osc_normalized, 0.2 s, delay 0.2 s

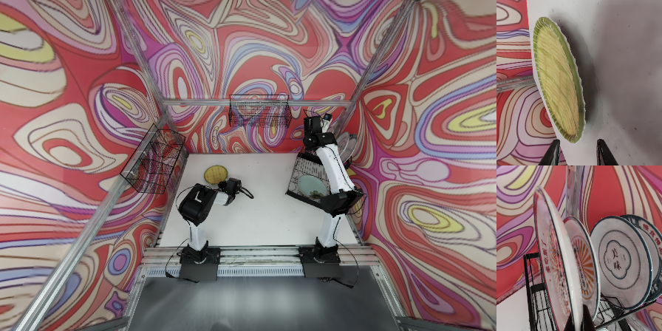R 490 -338 397, 62 -68 -39, -70 -71 11, 5. L 411 240 46, 74 43 -51, -45 -24 -86, 29. Camera -120 63 892, 64 -1 -77, 0 -100 0

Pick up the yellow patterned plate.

[0.003, -0.001, -0.005, -0.005, 0.002, -0.006, 1.00, 0.000, -0.001, -0.003, 0.002, 0.002, 0.002, 0.36]
